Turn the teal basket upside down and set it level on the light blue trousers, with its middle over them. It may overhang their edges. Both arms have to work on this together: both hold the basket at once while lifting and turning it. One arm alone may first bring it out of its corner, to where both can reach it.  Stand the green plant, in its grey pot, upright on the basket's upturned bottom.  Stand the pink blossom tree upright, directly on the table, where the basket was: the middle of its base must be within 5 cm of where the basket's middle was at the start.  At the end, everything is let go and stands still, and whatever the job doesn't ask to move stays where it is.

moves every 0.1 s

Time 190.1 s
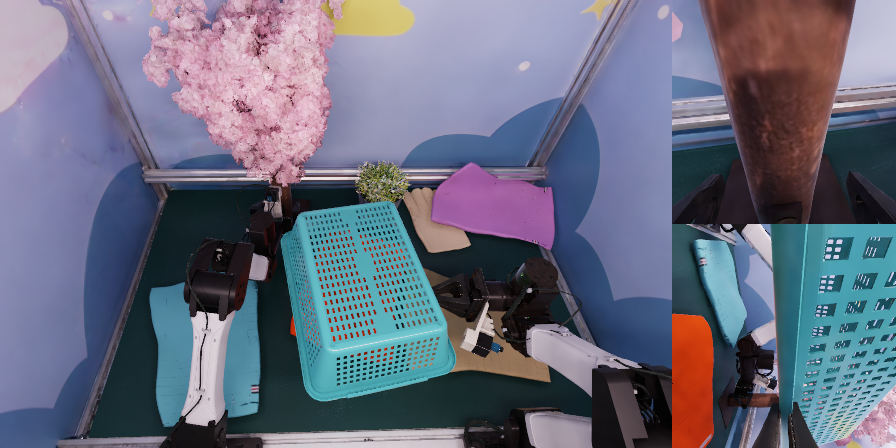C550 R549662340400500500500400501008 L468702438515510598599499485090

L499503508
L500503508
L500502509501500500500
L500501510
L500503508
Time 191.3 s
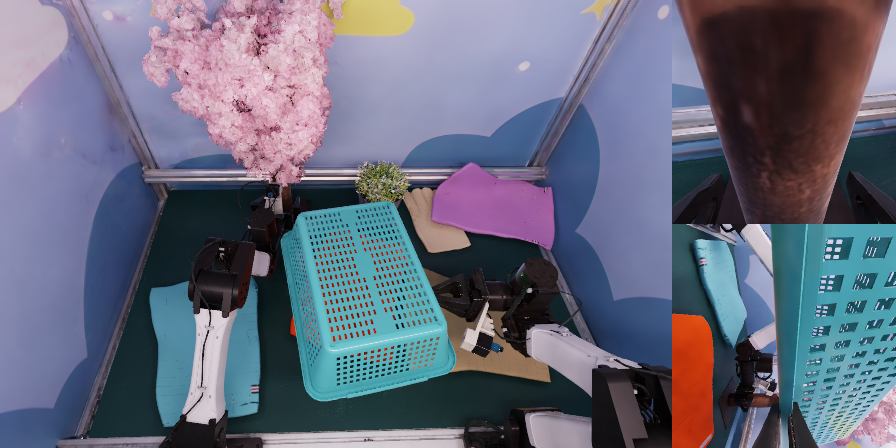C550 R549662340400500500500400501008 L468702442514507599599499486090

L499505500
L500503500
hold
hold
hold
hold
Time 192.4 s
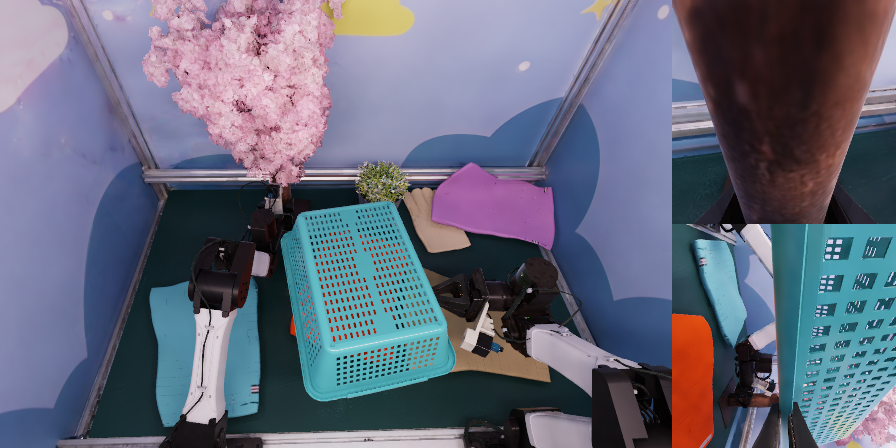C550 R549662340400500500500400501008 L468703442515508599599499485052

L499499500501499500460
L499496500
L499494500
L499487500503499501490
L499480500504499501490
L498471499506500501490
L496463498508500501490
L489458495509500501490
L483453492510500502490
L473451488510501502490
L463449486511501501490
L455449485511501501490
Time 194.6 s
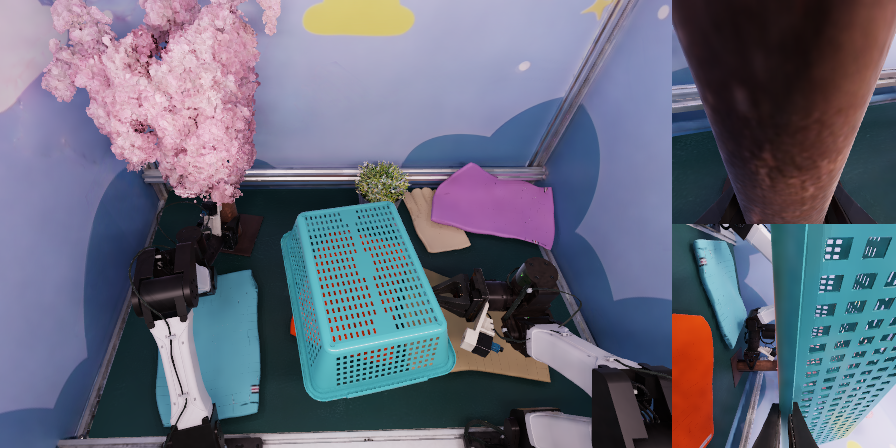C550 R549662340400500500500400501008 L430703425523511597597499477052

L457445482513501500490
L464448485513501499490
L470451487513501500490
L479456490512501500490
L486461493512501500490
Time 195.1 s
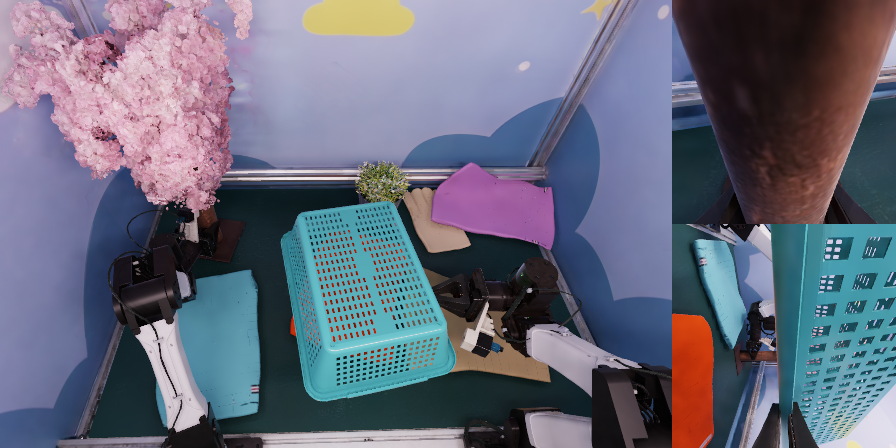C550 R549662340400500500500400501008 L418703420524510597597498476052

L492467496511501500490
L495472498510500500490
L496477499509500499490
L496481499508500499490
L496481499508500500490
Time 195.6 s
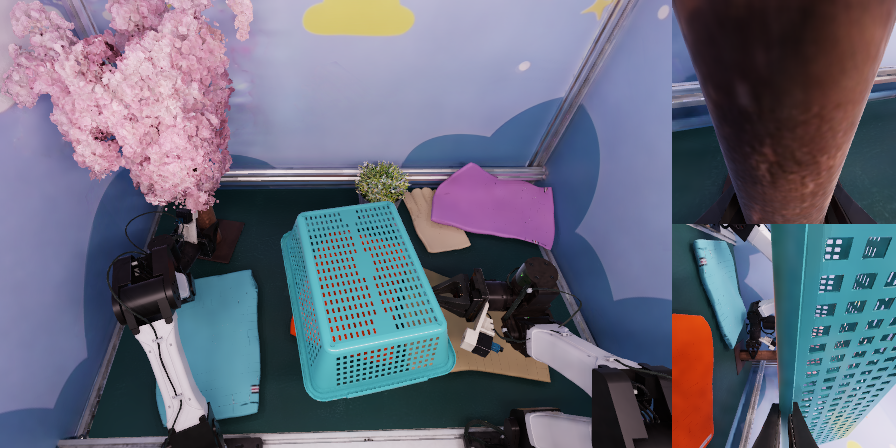C550 R549662340400500500500400501008 L418703420524509597597499476052

L497484499506500500490
L498487500504500500490
L498490500504500499490
L499492500503500499490
L500495501502500499490
L500496501
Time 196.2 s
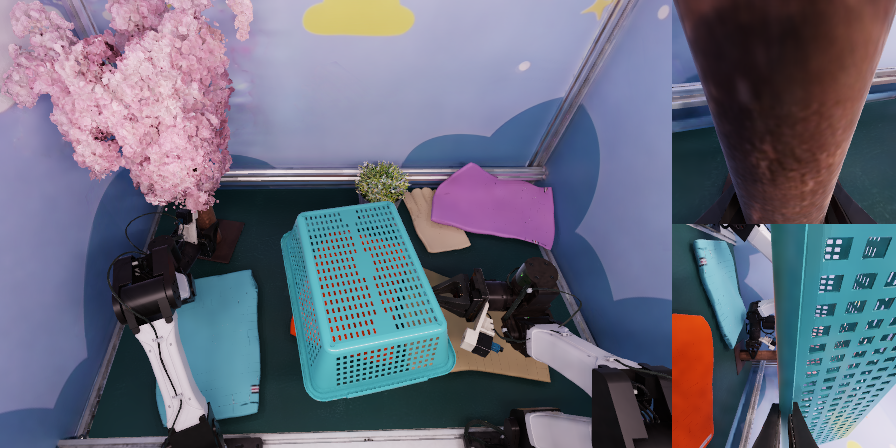C550 R549662340400500500500400501008 L418703420524508597597499476052

L501497501
L501497501
L500497501
L501497501
L501497501
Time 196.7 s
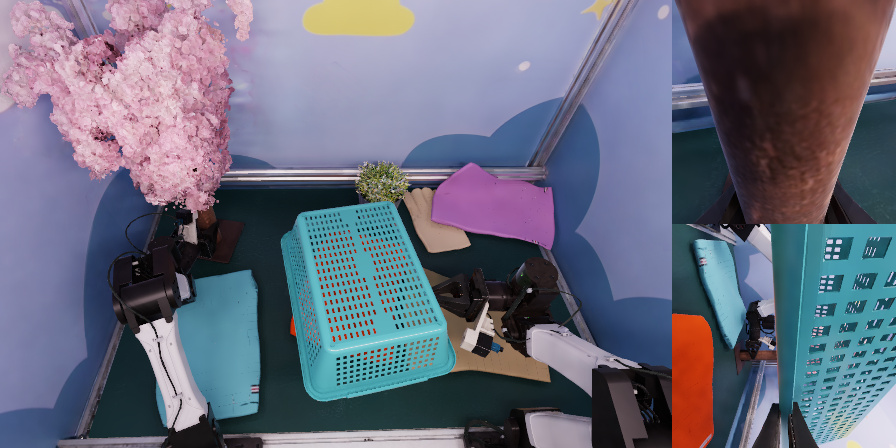C550 R549662340400500500500400501008 L418703420524507597597499476052

L501497501
L500497500
L500497501
L501497501
L500497501
L500497501
L500497500
L500497500
L500497500
L500497500500500500540
L500497500500500500540
L501498500500500500532
L501502498
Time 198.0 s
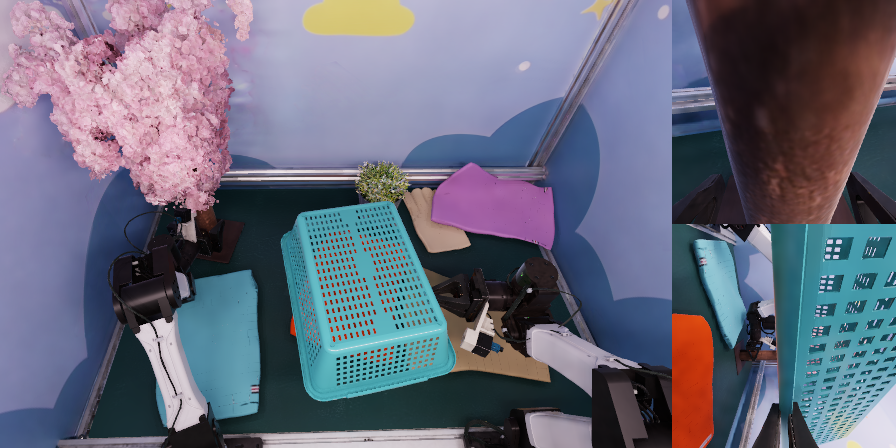C550 R549662340400500500500400501008 L418701421524506597597497476090

L501503497
L501503498
L501504498
L500503490
L497502483
L493496471
L488484465503500502500
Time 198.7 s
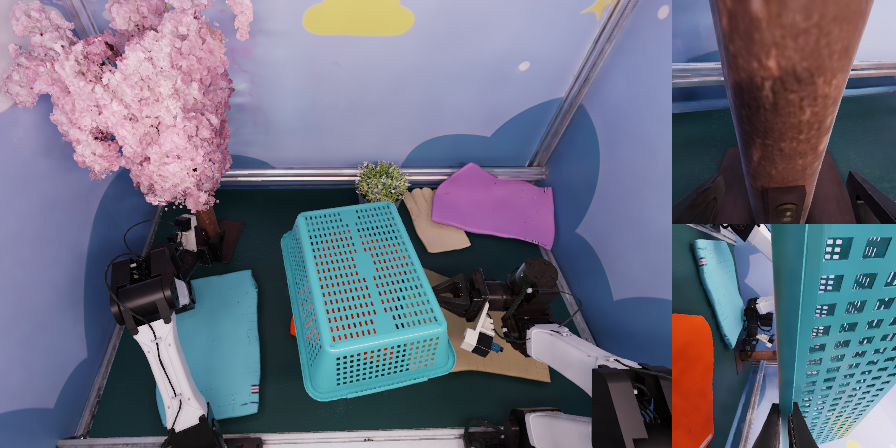C550 R549662340400500500500400501008 L417707414523511597597494478090

L488476466505501503500
L491471466505499504500
L493470465504498503500
L494471464503497503500
L492466466503493503500
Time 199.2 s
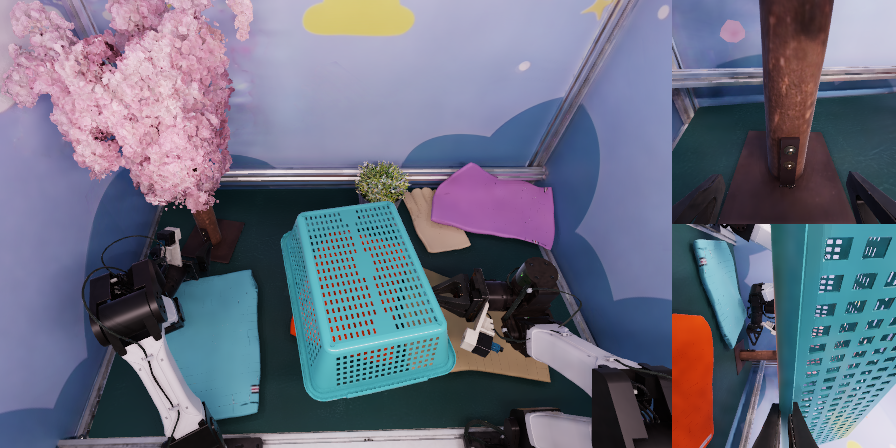C550 R549662340400500500500400501008 L413699399518511598598495483090

L491465467501490503500
L491464468500487503500
L491476479499490502500
L488482479497488501500
L487486475494486499500
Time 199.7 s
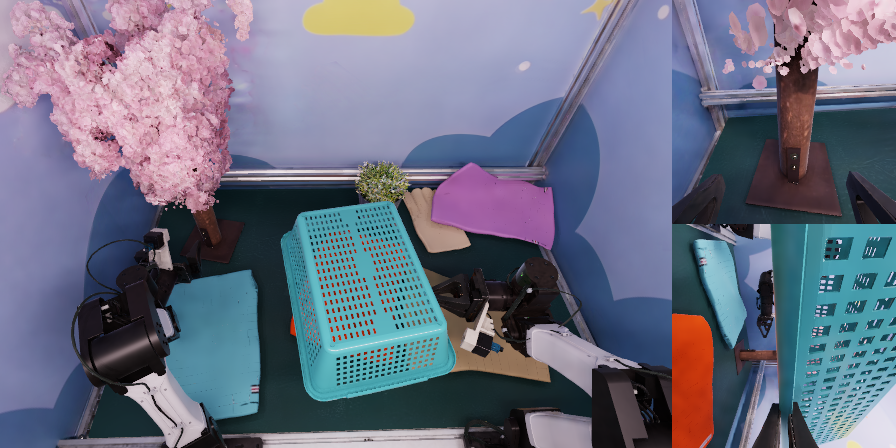C550 R549662340400500500500400501008 L411686388505509599600498495090

L486482467493483499500
L488483476495487500500
L487486477495487499500
L486493474493486498500
L485489467493484497500
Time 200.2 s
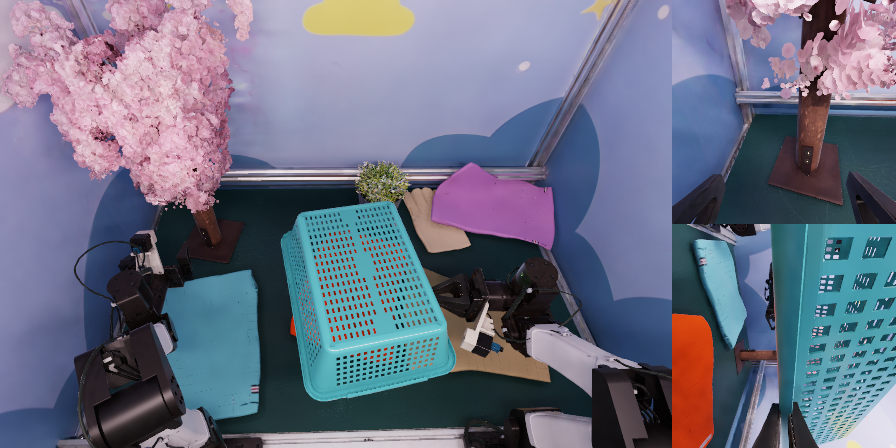C550 R549662340400500500500400501008 L408675378489511599599500512090

L487489475495487498500
R497502500500501499493 L486490476495487498500
R493505500 L485494474494486496500
R490507500500502498493 L484488468495485496500
R491505500 L487490475496488497500
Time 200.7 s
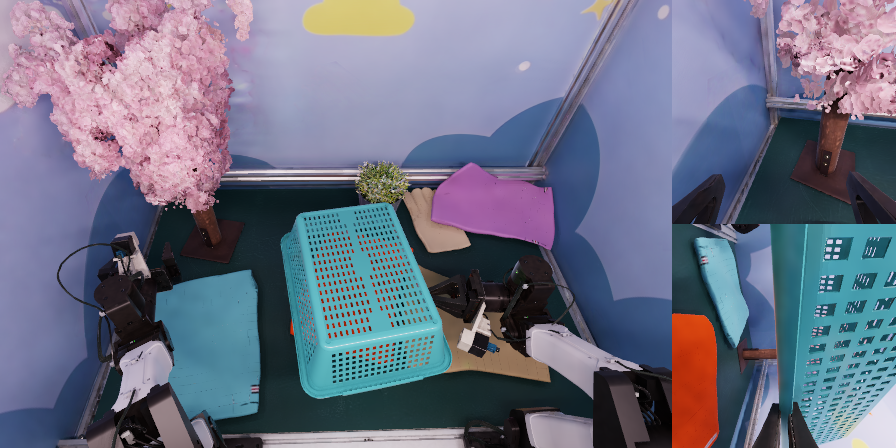C550 R547664340400501502499400503008 L404664367472509596596502528090

R485510499502502498493 L487491475496488496500
R479515499502503498493 L486491475495487495500
R473520498502504497493 L484481469497485496500
R481519499501504498493 L487479476498489498500
R481521501502505497493 L486478476499488498500
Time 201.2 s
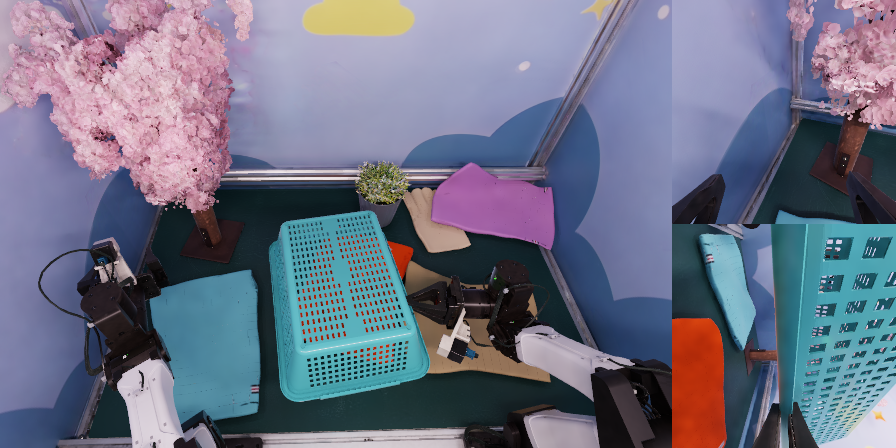C550 R539669340400504505496400505008 L400657357459511590591501542090

R477521502503505497493 L485480475498488497500
R471525500503505497493 L485476470498486497500
R479519499504504498493 L488477476499489497500
R479515501505506498493 L489477476499489497500
R475511501506506499493 L487480473499488497500
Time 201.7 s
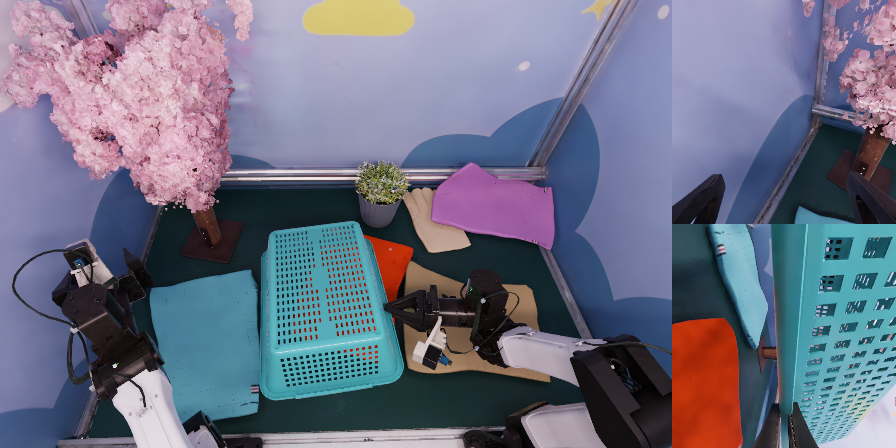C550 R530678340401510510491401507008 L395648348446512583584501554090

R468513499506506499493 L486475468499486497500
R477510499505505499493 L490478475500489498500
R475504501505506500493 L491476475500489498500
R469499502506507501493 L489478473499488497500
R461500500505506501493 L487475469500486497500
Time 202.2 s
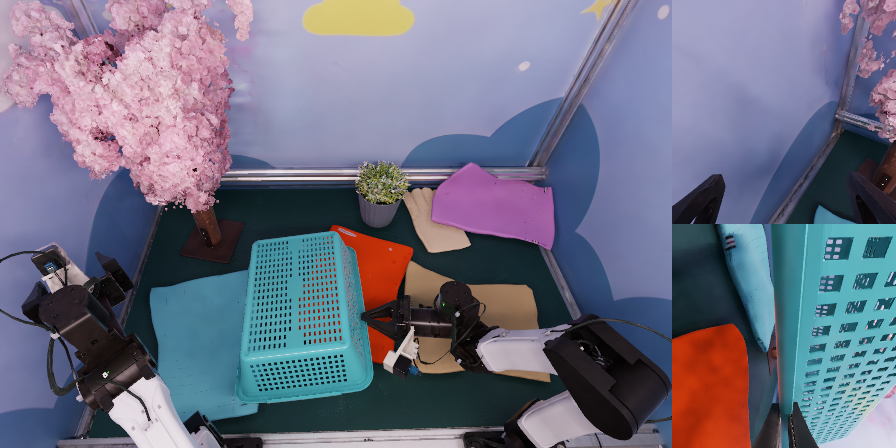C550 R518686338402516514485402508008 L390638338434512574575501567090

R456495501506506501493 L490476473501488498500
R457489506507508503493 L494483479500491498500
R457486507507509504493 L495489484500494498500
R456488506506509504493 L497493489500496498500
R456489505505508504493 L499494493500497498500
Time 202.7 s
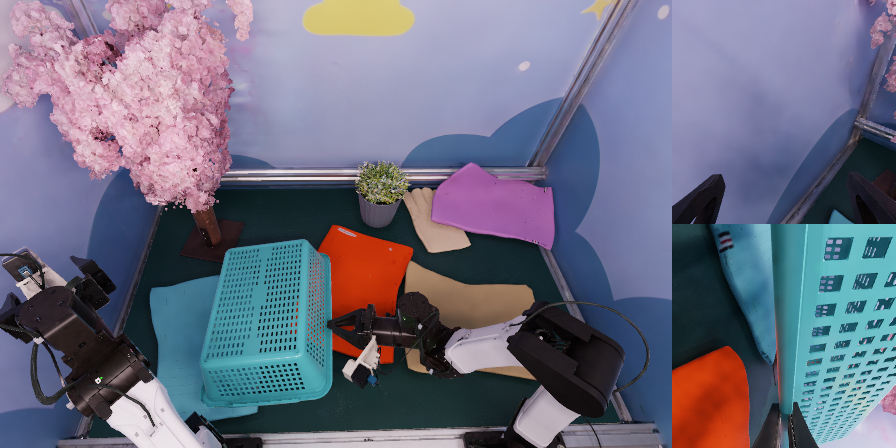C550 R500690336404522519480402508008 L387633331427512567567501574090

R456487505505508504493 L501494497
R456487505505508504493 L501493498
R456489504504508504493 L501493498
R456492503503508503493 L501494498
R457494502502508502493 L501494499
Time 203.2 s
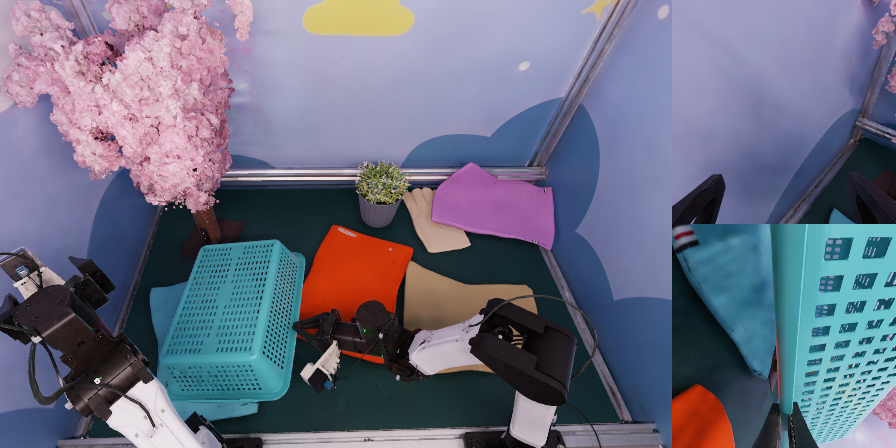C550 R482691336406523526478403507008 L387632330426513566566500575090

R456493502502508502493 L500497500
R456492501502507503493
R456496501502507503493
R457500500502506502493
R466500499501505502493
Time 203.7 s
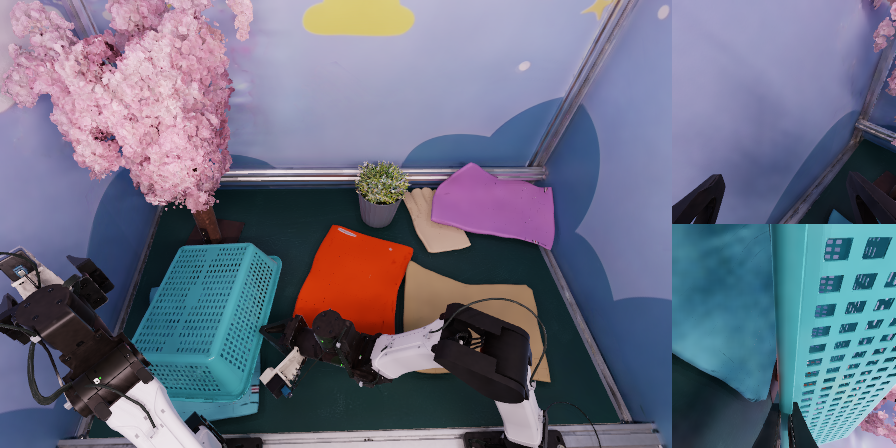C550 R465695335409526533475403508008 L387631330426513566566499575090

R472506498501504501493
R475511498500503500493
R478517498500502500493
R483521495500501500493
R491518494
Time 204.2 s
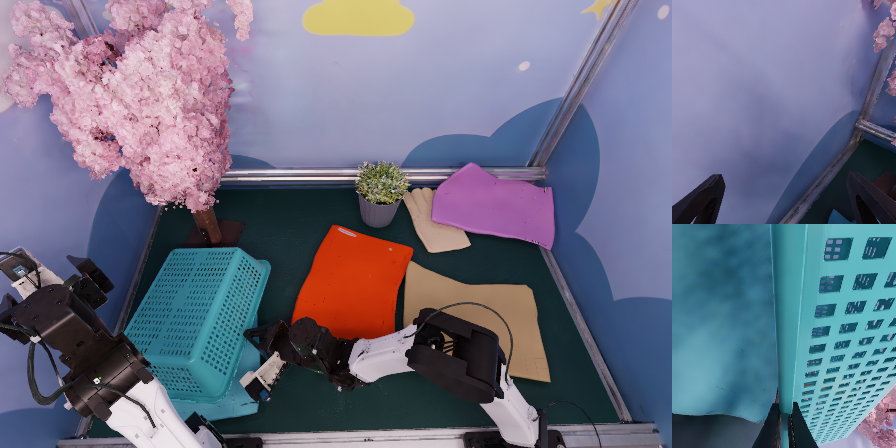C550 R456700336411527536474404509008 L387631330426513566566499575090

R496524493
R498528492498499498493
R499530492497499497493
R500531491497499496493
R501532490497499495493
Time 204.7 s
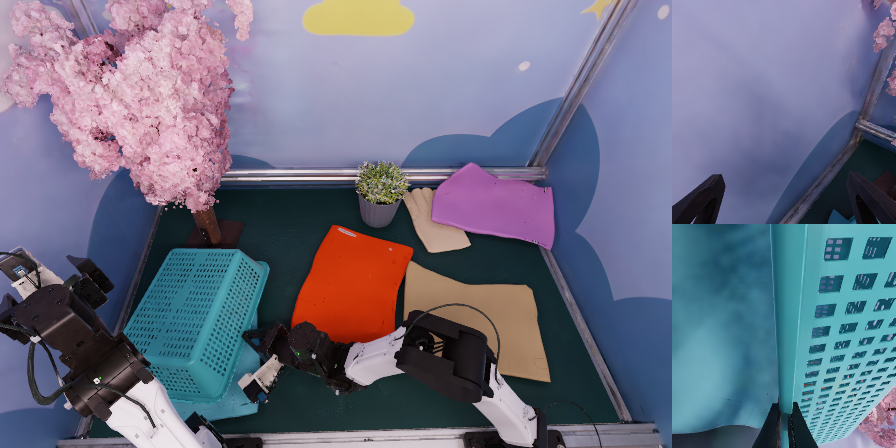C550 R455703336410524537477403507008 L387631330426513566566499575090

R501533490496499494493
R502535490496499494493
R503535490496499493493
R503537490496498493493
R504538489495498492493
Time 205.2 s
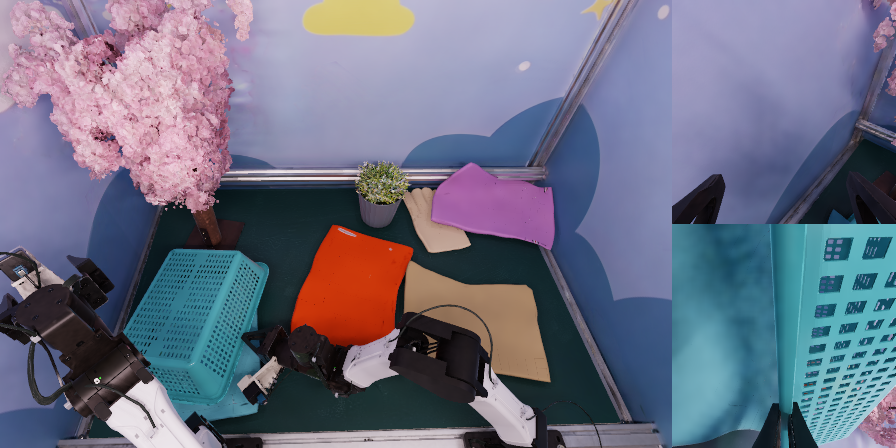C550 R454704336410522538479402507008 L387631330426513566566499575090

R504537489495498492493
R504536490495498492493
R504535490495498491493
R504534490495498491493
R505534490495498491493
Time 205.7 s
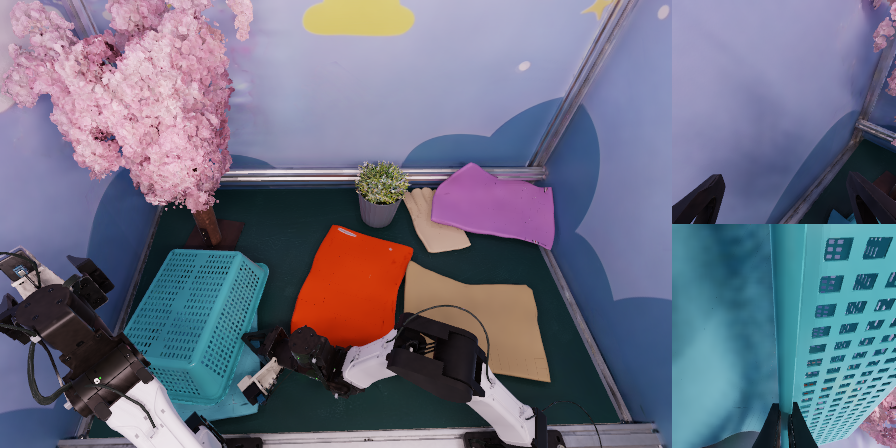C550 R454705336410522538479402507008 L387631330426513566566499575090

R505534490495499491493
R505532490495499491493
R504528491496499492493
R504524492497498493493
R504521493497498493493
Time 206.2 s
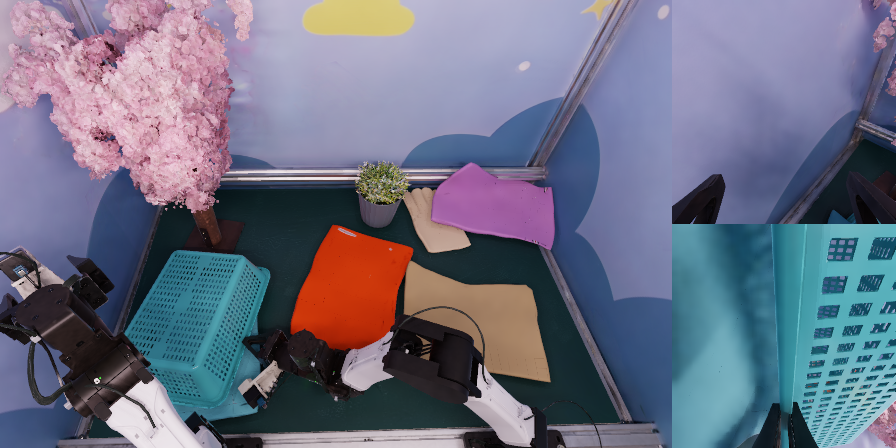C550 R454709335411524538477403508008 L387631330426513566566499575090

R504518494497498494493
R504514494498498495493
R503511495498498497493
R502506497
hold
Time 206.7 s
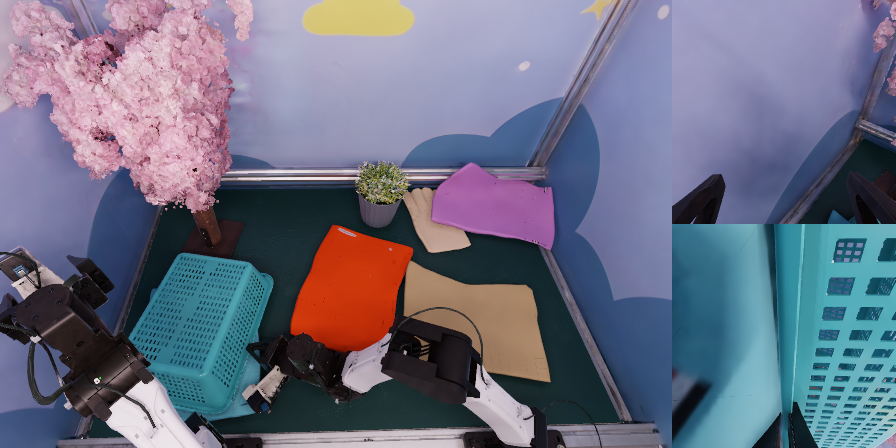C550 R456715334412531536471405510008 L387631330426513566566499575090

R499494500
R499494500
R498493500
R498493501
R498493501
